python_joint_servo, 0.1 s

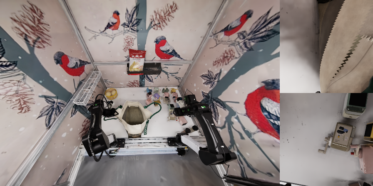R joints 3 58 72 -82 -5 -4, 193 -280 242, 35 12 -93, 16 -99 -7, 75. L joints 21 71 58 -74 37 18, 221 280 174, 25 -53 -81, -5 -84 54, 10. Camera -120 59 884, 65 -1 -76, -2 -100 0
right.servo_j([0.053, 1.010, 1.252, -1.429, -0.095, -0.076])
right.gripper.move(0.075)
left.servo_j([0.358, 1.234, 1.017, -1.283, 0.640, 0.313])
left.gripper.move(0.010)

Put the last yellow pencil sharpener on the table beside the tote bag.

right.servo_j([0.329, 1.079, 1.451, -1.517, -0.162, 0.177])
right.gripper.move(0.077)
left.gripper.move(0.005)
